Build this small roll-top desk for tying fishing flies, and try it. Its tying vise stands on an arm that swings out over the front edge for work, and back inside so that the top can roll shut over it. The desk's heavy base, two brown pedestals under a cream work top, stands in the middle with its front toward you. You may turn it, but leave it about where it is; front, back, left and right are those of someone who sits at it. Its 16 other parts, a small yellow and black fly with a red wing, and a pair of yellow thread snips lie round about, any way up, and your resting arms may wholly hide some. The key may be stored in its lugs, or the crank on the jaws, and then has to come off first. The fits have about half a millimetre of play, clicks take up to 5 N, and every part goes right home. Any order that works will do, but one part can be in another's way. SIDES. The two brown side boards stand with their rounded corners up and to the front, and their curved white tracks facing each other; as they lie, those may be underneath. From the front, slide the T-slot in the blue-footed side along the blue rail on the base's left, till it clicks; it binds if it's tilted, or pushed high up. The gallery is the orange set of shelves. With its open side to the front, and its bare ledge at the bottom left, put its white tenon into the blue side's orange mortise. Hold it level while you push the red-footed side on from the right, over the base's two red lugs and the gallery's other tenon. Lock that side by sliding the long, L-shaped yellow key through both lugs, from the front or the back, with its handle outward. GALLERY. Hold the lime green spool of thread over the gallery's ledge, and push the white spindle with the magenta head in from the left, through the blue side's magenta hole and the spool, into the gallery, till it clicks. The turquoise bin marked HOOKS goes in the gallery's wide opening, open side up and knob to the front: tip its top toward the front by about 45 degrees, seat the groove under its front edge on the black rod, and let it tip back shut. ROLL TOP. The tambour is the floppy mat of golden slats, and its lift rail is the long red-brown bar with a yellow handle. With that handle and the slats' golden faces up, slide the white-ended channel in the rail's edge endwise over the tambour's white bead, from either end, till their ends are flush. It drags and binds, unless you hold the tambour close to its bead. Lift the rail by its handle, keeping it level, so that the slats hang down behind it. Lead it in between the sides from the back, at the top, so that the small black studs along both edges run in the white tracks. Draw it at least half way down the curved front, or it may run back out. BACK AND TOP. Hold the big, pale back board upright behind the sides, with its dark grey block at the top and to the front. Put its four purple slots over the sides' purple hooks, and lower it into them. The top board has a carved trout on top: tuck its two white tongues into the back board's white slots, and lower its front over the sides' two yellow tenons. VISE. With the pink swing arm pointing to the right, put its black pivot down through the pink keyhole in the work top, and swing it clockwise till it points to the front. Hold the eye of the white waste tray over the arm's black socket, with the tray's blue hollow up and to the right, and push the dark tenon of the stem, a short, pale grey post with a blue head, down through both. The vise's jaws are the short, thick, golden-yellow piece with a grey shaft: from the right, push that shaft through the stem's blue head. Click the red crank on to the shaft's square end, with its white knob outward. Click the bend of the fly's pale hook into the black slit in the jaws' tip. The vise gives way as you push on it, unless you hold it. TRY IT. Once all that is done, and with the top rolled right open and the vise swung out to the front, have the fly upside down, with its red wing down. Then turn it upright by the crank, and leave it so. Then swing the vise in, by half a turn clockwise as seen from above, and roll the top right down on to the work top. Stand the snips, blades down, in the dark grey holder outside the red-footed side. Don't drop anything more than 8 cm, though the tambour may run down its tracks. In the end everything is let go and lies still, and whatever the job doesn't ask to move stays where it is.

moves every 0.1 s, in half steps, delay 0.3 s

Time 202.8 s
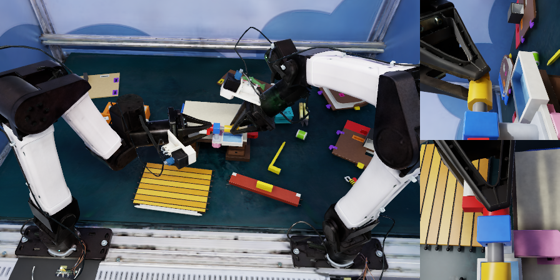C548 R518637382429570495506514599018 L508637383599502516500600491017

R487496502 L500500500
R485496502
R483496504 L500498500
R485496502
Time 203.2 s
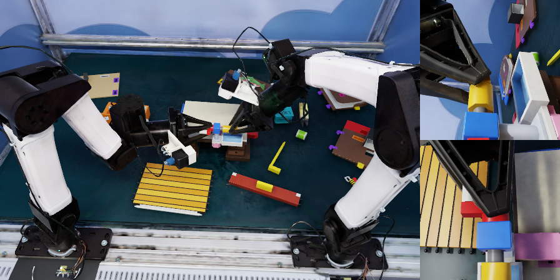C548 R517638382429571495507514599018 L508637382599502516500600491017

R486496504
R487496502503498506490
R487496502503498506490
R487496502503498506490
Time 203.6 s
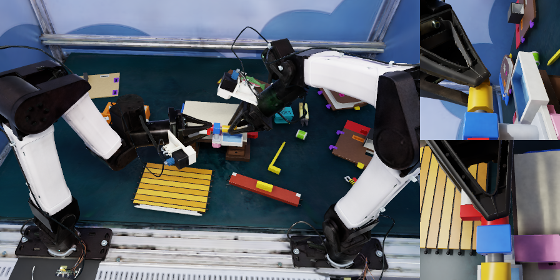C548 R517638382430571495508515599018 L508637383599502516500600491017

R487496502
R492496500
R497498500
hold
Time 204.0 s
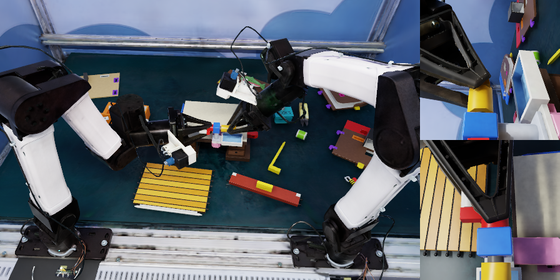C548 R516637383429571495508514599018 L508637383599501517500600492017

hold
hold
hold
hold
hold
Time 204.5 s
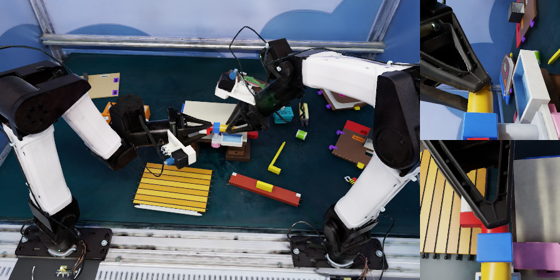C548 R515637383429570496507513599018 L507637383599501517500600492017

hold
hold
R499496499
R499496499500498500514
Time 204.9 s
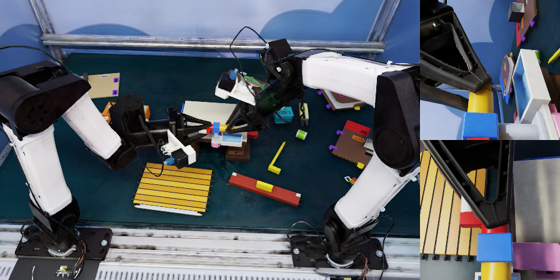C548 R515638383429570496507513599018 L507637383599501517500600492017

R499496499500498500514
R499496499500498500512
R506504497500500494500
R510508498498502493500 L497502506
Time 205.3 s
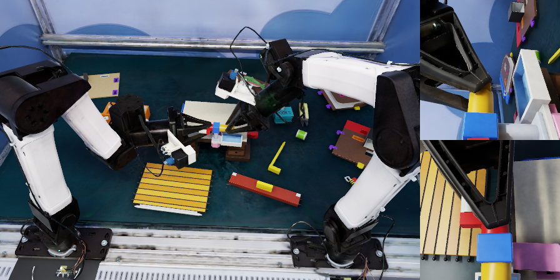C548 R515637383427569496507513599025 L508636382599501516500600492017

R510508498497502492500 L497502506
R510508498497502492500 L497502506
R508506500500502492500 L497502506
R506506503501502493500 L497502506
R504504504 L499502504
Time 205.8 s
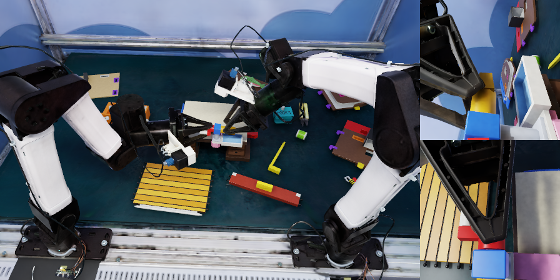C548 R514636383426567494505514599031 L508636382599501515500600492017

R502502504 L499502504
hold
hold
hold
